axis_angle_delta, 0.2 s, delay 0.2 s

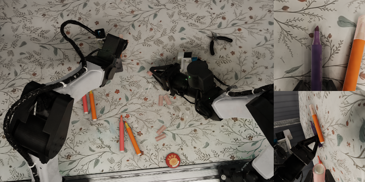R 352 -34 71, 57 72 -39, -33 -24 -91, 14. L 430 126 16, 51 6 -86, 10 -99 -1, 36. Camera 50 46 849, 30 -2 -96, -9 -100 -1

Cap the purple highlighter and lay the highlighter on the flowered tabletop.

right position: 1.1 0.5 3.6; rotation: 0.42 -0.90 0.11 9.2; gripper: 0.0
left rotation: -0.36 -0.23 0.90 0.1; gripper: 3.7
